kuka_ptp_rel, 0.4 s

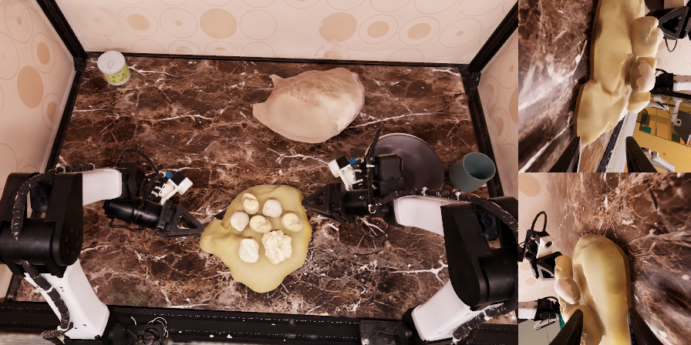R joints 13 101 38 1 -55 29, 291 -121 45, 14 85 -50, -3 -50 -86, 44. L joints -3 115 52 -50 63 26, 237 147 43, -19 -89 -42, -12 -41 91, 42. Camera -2 8 866, 42 -1 -91, -1 -100 0

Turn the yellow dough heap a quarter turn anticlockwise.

R: PTP_REL {A1 4.23, A2 -0.12, A3 -1.33, A4 10.04, A5 -0.45, A6 6.14}
R: GRIP(42.4)
L: PTP_REL {A1 -4.55, A2 -1.86, A3 -3.03, A4 7.15, A5 4.65, A6 -7.62}
L: GRIP(42.4)
